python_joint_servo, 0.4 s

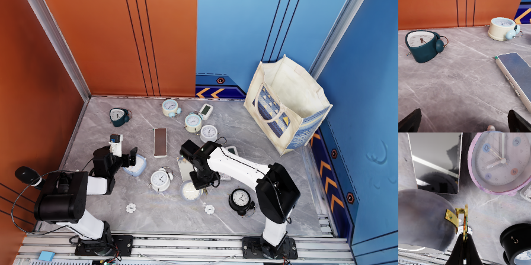R joints 49 104 79 -66 0 26, 216 -59 88, -1 -1 -100, 39 -92 1, 3. L joints 3 92 21 47 11 4, 383 290 76, 90 -14 -41, -15 -99 1, 94. Camera -139 -19 964, 57 -2 -82, 1 -100 3
right.servo_j([0.856, 1.815, 1.375, -1.150, -0.003, 0.446])
right.gripper.move(0.003)
left.servo_j([0.047, 1.599, 0.364, 0.814, 0.183, 0.066])
left.gripper.move(0.094)

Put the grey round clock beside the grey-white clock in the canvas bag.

right.servo_j([0.855, 1.764, 1.493, -1.306, -0.002, 0.445])
right.gripper.move(0.000)
